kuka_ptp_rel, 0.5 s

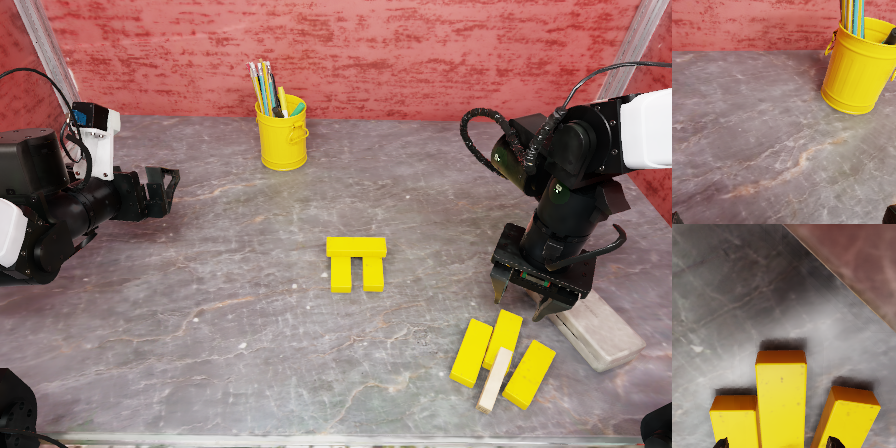R joints 22 82 48 -56 -1 51, 205 -224 64, 0 1 -100, -49 -87 -1, 41. L joints 5 87 19 50 17 -2, 380 285 117, 93 -22 -30, -20 -97 11, 90. Camera -123 14 495, 73 -1 -68, 0 -100 2

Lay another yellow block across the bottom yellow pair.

R: PTP_REL {A1 -0.38, A2 3.30, A3 -4.29, A4 7.54, A5 -0.17, A6 -0.45}
R: GRIP(41.8)
